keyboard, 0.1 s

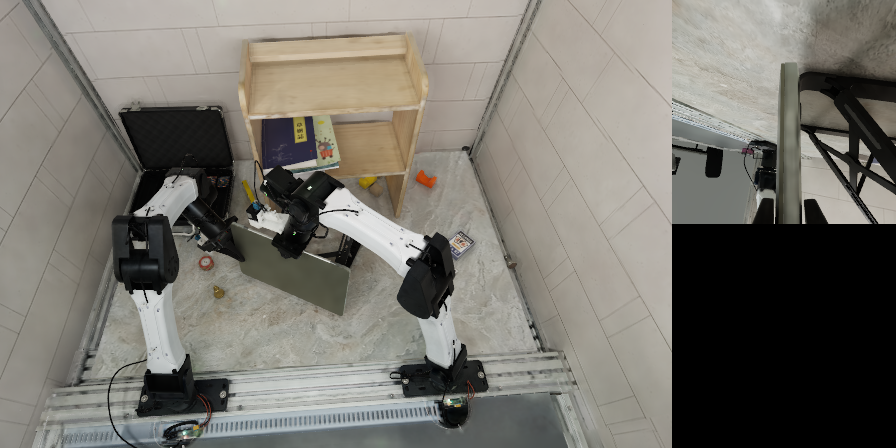R -115 748 435, -34 94 2, -40 -13 -91, 15. L -244 843 480, 61 70 -37, 40 13 91, 15. Camera 956, 0 83 56, 100 0 0

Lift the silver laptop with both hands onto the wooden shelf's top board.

R> f2 x14 L> f1 x15
